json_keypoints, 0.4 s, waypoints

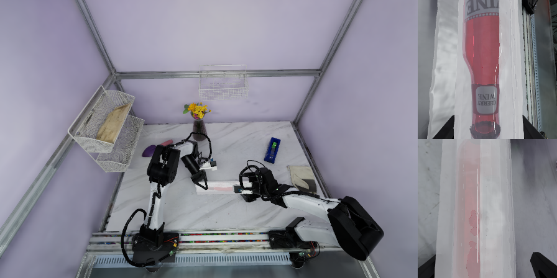R 242 -111 51, 48 52 -71, 83 1 56, 93. L 250 80 42, -61 -54 -58, -69 1 73, 58. Camera -146 61 888, 65 0 -76, -2 -100 -1
{"right": {"points": [185.2, -173.7, 136.3, 195.9, -111.6, 19.7, 289.0, -110.8, 83.0]}, "left": {"points": [323.2, 145.2, 111.2, 222.6, 80.5, 70.7, 276.5, 80.0, 13.6]}}

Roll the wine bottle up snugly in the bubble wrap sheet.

{"right": {"points": [185.0, -176.2, 128.8, 193.3, -113.6, 12.1, 287.7, -112.1, 74.6]}, "left": {"points": [322.3, 145.8, 111.1, 226.9, 80.7, 65.4, 271.2, 80.3, 18.8]}}
